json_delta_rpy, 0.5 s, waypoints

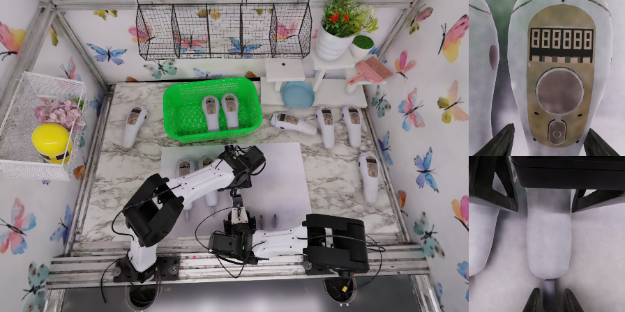R 176 8 26, 81 6 -58, 9 -100 2, 20. L 274 23 47, 24 3 -97, 10 -99 -1, 66. Camera -39 40 894, 44 -3 -90, -3 -100 2

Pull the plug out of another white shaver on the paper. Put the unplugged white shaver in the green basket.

{"right": {"position": {"x": 2.1, "y": 1.9, "z": -6.0}, "rotation": {"roll": -0.1, "pitch": 0.0, "yaw": -0.7}, "grip": 0.19}, "left": {"position": {"x": 3.0, "y": -2.7, "z": -13.4}, "rotation": {"roll": 0.4, "pitch": -0.6, "yaw": -0.6}, "grip": 0.60}}
